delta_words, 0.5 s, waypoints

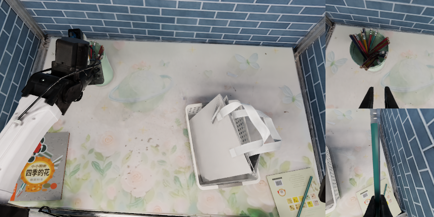R 425 524 32, 35 72 60, 94 -26 -23, 5. L -222 573 348, -6 73 68, 100 0 9, 16. Camera 796, 1 94 34, 100 -1 0

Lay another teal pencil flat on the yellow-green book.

R right 47 down 172 near 82 tipnear 22 cw 20 tipleft 23 close 5 L right 0 tipaway 0 close 1
